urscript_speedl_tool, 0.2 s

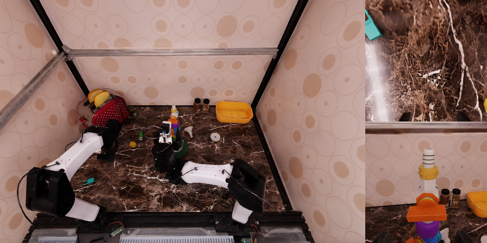R -51 590 451, 13 1 99, 99 0 -13, 62. L -362 753 403, -31 94 14, 12 -10 99, 40. Camera 878, 1 77 64, 100 -1 0

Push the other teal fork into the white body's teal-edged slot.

speedl(in_tool([0.000, 0.000, 0.000, 0.00, 0.00, 0.00]), a=5) # right
rq_move(75) # right
speedl(in_tool([0.048, -0.034, 0.054, 0.12, -0.01, -0.31]), a=5) # left
rq_move(143) # left
